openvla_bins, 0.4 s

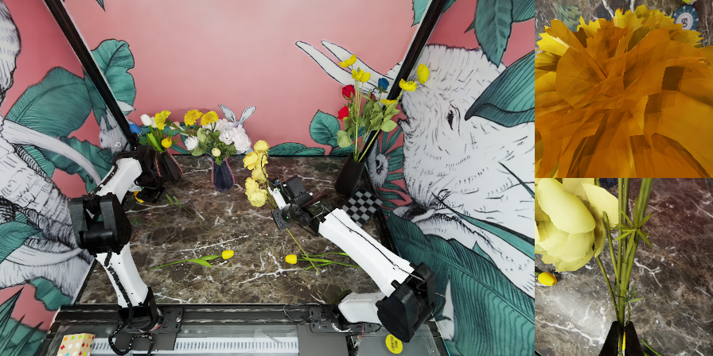R 42 124 775, -31 19 93, 85 -37 36, 5. L -428 84 912, -6 58 82, 23 -79 57, 3. Camera 882, 2 -63 -77

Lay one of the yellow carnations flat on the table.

112 150 143 101 128 118 3 127 150 156 124 130 126 0
